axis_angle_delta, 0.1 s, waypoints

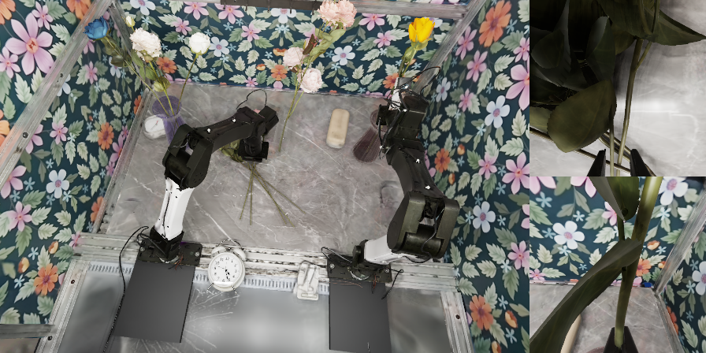R 471 -363 276, 96 -10 -27, -7 -99 14, 3. L 350 66 45, 3 -1 -100, -3 -100 1, 20. Camera -183 -6 946, 46 3 -89, 8 -100 1

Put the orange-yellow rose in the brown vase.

right position: 0.0 0.4 -1.4; rotation: 0.75 0.62 0.20 1.3; gripper: 0.0
left position: -0.6 0.2 -1.2; rotation: 0.71 0.52 -0.48 1.5; gripper: 2.0
